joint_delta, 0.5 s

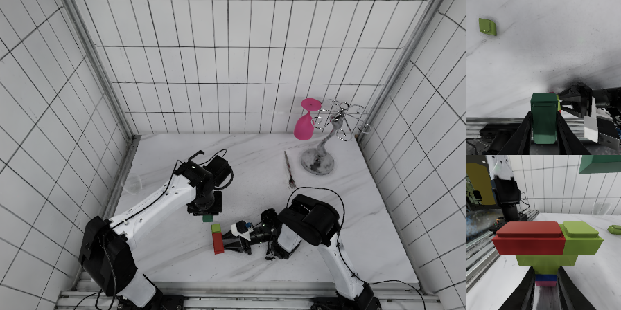R joints 44 134 40 83 -55 -8, 196 85 41, -19 98 -10, 98 19 -1, 31. L joints -37 90 79 -72 -5 -39, 253 135 165, 15 -1 -99, 4 -100 1, 31. Camera -119 47 893, 64 1 -76, 1 -100 0

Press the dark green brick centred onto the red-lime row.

R500500500500500500469 L366463430507465285469
